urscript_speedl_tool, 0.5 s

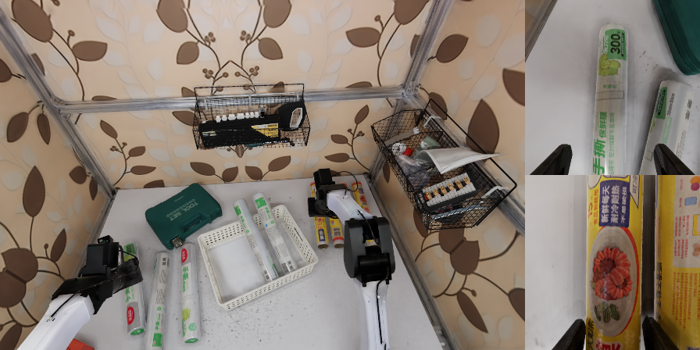R 199 843 620, 2 92 40, 100 -2 -3, 50. L -423 751 336, -23 83 51, 91 0 42, 70. Camera 869, -2 72 70, 100 2 0

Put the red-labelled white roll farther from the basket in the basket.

speedl(in_tool([-0.067, -0.004, -0.224, 0.15, 0.04, 0.02]), a=5) # right
rq_move(109) # right
speedl(in_tool([-0.002, 0.002, 0.005, -0.01, -0.02, 0.01]), a=5) # left
rq_move(63) # left
